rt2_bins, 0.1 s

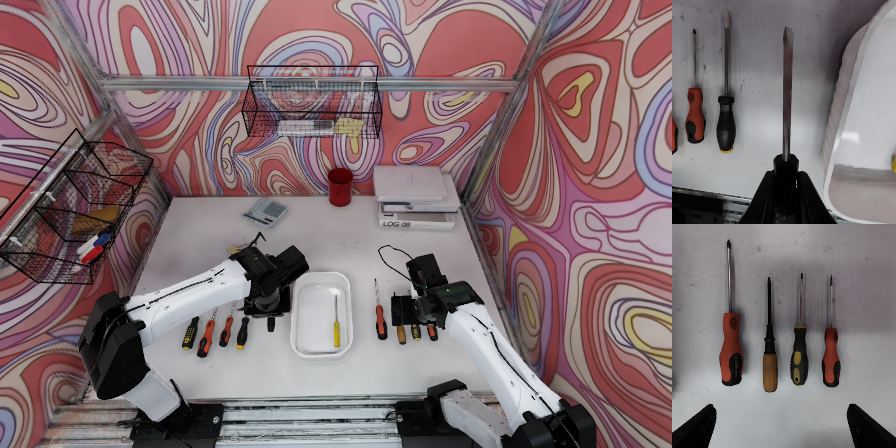R 212 -264 125, 31 0 -95, -1 -100 0, 91. L 226 100 125, 16 11 -98, 11 -99 -9, 14. Camera -122 -57 883, 64 -1 -77, -1 -100 0

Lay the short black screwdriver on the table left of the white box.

0 128 128 128 128 128 128 0 130 138 117 126 127 127 255
